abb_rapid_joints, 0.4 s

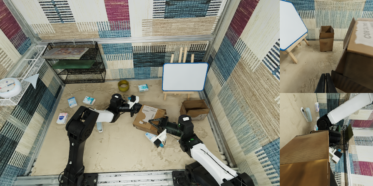R joints 19 54 20 23 -45 -98, 241 -96 204, 43 89 -14, 6 12 99, 3. L joints -29 124 67 49 61 9, 379 -66 130, 1 -100 -7, -100 -1 0, 0. Camera -108 -48 901, 62 1 -79, -2 -100 -3
T_ROB_R: MoveAbsJ [19.2,54.1,20.5,23.3,-44.9,-98.2], vmax, fine, tool0;
T_ROB_R: g_MoveTo 2.7;
T_ROB_L: MoveAbsJ [-28.6,124.1,67.3,48.7,60.5,8.9], vmax, fine, tool0;
T_ROB_L: g_MoveTo 0.0;

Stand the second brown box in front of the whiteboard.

T_ROB_R: g_MoveTo 0.0;
T_ROB_L: MoveAbsJ [-29.1,122.2,64.2,49.5,59.4,8.4], vmax, fine, tool0;
